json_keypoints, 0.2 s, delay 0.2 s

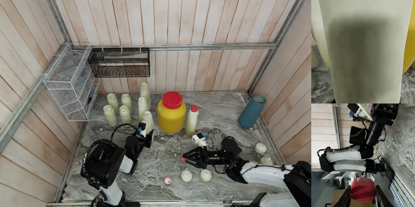R 177 4 190, 0 100 -5, 3 -5 -100, 38. L 370 183 106, 92 -35 -20, -35 -94 1, 46. Camera -139 101 911, 66 4 -75, 3 -100 -3
{"right": {"points": [177.2, -116.0, 196.7, 176.1, 5.4, 219.0, 178.0, 2.2, 161.2]}, "left": {"points": [259.9, 225.0, 129.7, 358.3, 152.4, 106.5, 381.4, 213.9, 105.7]}}

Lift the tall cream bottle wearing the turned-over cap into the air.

{"right": {"points": [177.3, -116.0, 196.9, 176.8, 4.4, 200.4, 177.5, 3.3, 180.4]}, "left": {"points": [266.3, 222.8, 181.1, 374.3, 170.7, 192.9, 381.5, 189.8, 193.1]}}
